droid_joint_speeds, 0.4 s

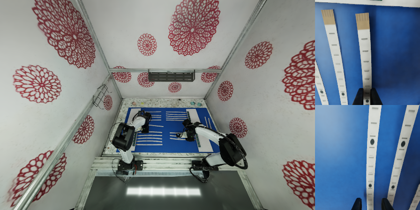R joints 27 88 49 -52 0 -62, 212 -200 31, 0 -1 -100, 100 -2 0, 23. L joints -20 103 63 -51 0 -112, 285 201 23, 0 0 -100, 100 4 0, 8. Camera -94 83 881, 65 0 -76, 0 -100 0

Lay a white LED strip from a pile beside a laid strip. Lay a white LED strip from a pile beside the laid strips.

[-0.58, -0.06, 0.21, -0.25, 0.00, 0.28, 0.75, 0.02, 0.00, 0.00, 0.01, 0.00, 0.04, 0.97]
